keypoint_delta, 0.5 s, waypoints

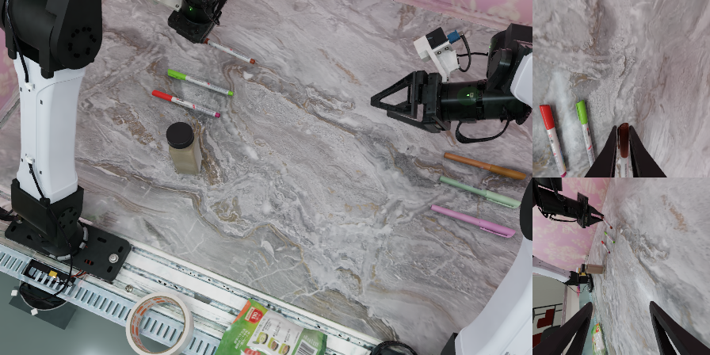R 196 589 412, -83 49 27, 56 79 24, 72. L -137 641 617, -22 94 25, 47 -12 87, 14. Camera 703, 0 90 44, 100 0 0

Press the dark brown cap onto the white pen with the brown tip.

R501497503497495499502501506 L478542523481509450497500472
